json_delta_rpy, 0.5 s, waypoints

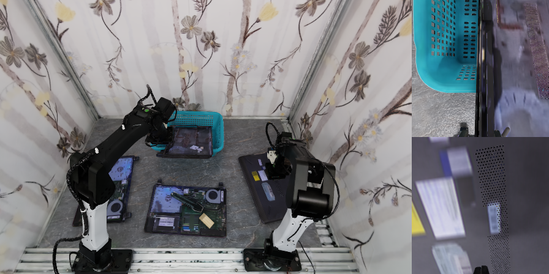R 310 -373 64, 1 -3 -100, 7 -100 3, 0. L 422 113 191, 34 -1 -94, -1 -100 1, 22. Camera -131 -60 885, 64 -1 -77, 0 -100 1

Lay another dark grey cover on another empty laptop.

{"right": {"position": {"x": 5.0, "y": -0.6, "z": 6.0}, "rotation": {"roll": 0.4, "pitch": -1.5, "yaw": 0.5}}, "left": {"position": {"x": -0.3, "y": -0.1, "z": 0.1}}}
